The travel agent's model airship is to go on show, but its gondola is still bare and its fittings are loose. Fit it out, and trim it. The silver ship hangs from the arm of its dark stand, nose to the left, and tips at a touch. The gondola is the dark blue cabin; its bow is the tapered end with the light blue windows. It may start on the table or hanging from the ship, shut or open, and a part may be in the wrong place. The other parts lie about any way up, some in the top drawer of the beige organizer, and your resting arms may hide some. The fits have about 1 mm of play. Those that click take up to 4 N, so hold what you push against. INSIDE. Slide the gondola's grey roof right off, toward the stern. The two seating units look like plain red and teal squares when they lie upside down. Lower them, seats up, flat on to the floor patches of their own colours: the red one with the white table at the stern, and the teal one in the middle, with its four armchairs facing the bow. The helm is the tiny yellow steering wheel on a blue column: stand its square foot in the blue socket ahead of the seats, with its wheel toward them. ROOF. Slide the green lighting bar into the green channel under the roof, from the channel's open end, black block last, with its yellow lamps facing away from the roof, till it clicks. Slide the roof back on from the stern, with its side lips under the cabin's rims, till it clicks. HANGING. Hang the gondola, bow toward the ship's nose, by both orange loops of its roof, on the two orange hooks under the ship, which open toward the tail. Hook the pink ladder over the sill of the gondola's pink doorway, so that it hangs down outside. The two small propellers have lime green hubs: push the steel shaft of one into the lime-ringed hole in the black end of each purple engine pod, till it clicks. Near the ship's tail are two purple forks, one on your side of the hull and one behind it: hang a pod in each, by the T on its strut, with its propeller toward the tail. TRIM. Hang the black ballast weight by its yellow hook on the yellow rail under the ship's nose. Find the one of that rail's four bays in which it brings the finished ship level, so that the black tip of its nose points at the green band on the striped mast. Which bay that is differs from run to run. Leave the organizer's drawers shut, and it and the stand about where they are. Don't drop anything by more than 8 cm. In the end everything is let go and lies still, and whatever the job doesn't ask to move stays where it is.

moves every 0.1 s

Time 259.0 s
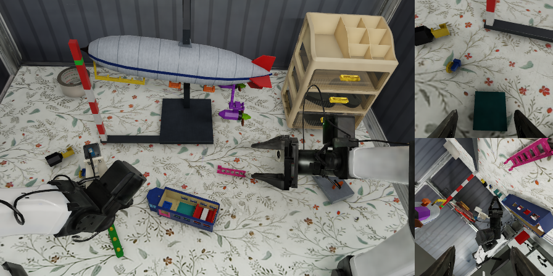C551 R533649354403520516504572431061 L451670346480567571596500527064

L504511506498503499500
L505509504498503499500
L506506503498503499500
L506505501498503499500
L506504500498503499500
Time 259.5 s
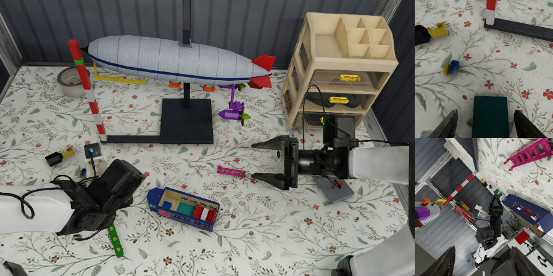C551 R533649354403520516504572431061 L451672347480567572596500527064

L505504500498503499500
L505505500498503499500
L504504499498502499500
L503503499
L501502499
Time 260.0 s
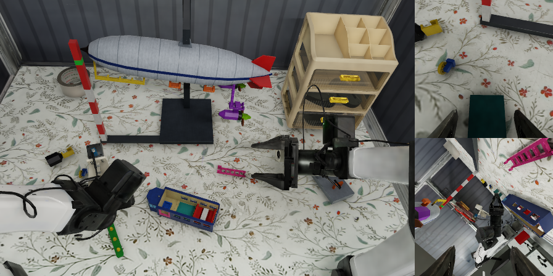C551 R533649354403520516504572431061 L452673347482568571597500525064

L501501500
hold
hold
L500499500500500500466
L500499500500500500466
